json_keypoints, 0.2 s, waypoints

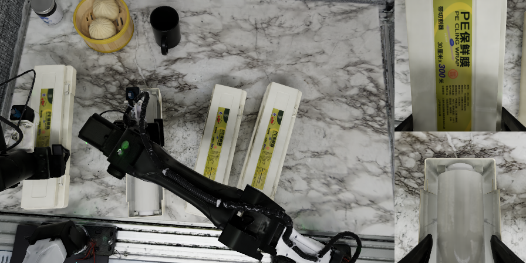R 302 151 69, 52 4 -85, 10 -99 2, 70. L 200 349 149, 33 3 -94, 10 -100 0, 83. Camera 143 -1 780, 21 2 -98, 7 -100 0
{"right": {"points": [239.9, 146.2, 171.4, 297.4, 195.6, 68.1, 306.7, 106.4, 69.5]}, "left": {"points": [160.5, 344.9, 262.3, 204.8, 297.8, 148.9, 195.0, 400.1, 149.1]}}

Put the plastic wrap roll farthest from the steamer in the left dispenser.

{"right": {"points": [238.8, 145.0, 178.2, 295.6, 198.5, 74.6, 306.0, 101.1, 76.4]}, "left": {"points": [160.5, 345.0, 262.3, 204.1, 304.4, 148.9, 195.7, 393.5, 149.1]}}
